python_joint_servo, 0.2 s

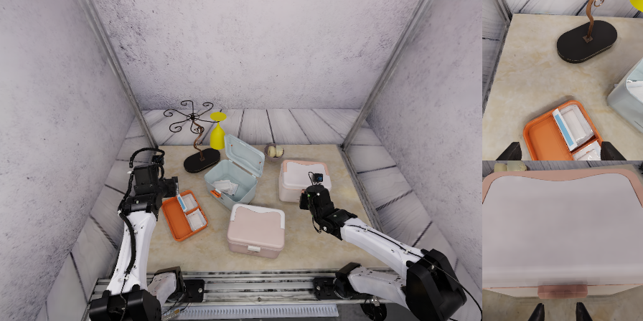R joints 27 67 34 -7 27 22, 329 -225 153, 82 -9 -56, -12 -99 -1, 26. L joints 10 62 56 -35 5 3, 329 349 245, 75 5 -65, 7 -100 0, 60. Camera -121 75 900, 65 -2 -76, -2 -100 1
right.servo_j([0.464, 1.173, 0.595, -0.116, 0.476, 0.378])
right.gripper.move(0.026)
left.servo_j([0.170, 1.086, 0.985, -0.617, 0.080, 0.058])
left.gripper.move(0.060)

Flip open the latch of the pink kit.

right.servo_j([0.494, 1.120, 0.611, -0.235, 0.507, 0.406])
right.gripper.move(0.030)
